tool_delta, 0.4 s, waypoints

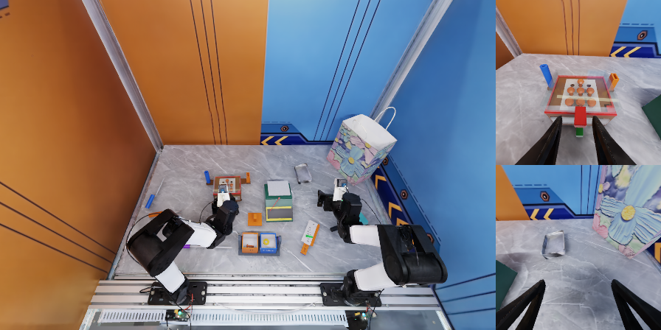R 365 784 497, 4 40 92, 100 -1 -4, 92. L -100 782 479, -7 34 94, 100 0 7, 42. Camera 879, 0 76 64, 100 0 0

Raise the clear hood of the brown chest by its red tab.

R500500500 L498504509497499502499
